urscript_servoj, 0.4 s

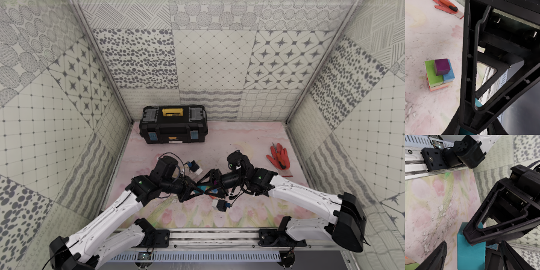R joints 53 74 53 -13 -38 -97, 147 49 237, -9 89 -44, 25 45 86, 64. L joints -37 52 47 -39 38 2, 138 71 233, 6 -83 -55, -84 -34 43, 27. Camera -117 61 903, 63 -1 -78, -1 -100 1
servoj([0.9188, 1.2961, 0.9310, -0.2330, -0.6663, -1.6946]) # right
rq_move(79) # right
servoj([-0.6472, 0.9110, 0.8162, -0.6888, 0.6556, 0.0305]) # left
rq_move(180) # left

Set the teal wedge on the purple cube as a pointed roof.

servoj([0.9195, 1.2976, 0.9284, -0.2306, -0.6622, -1.6955]) # right
rq_move(89) # right
rq_move(195) # left
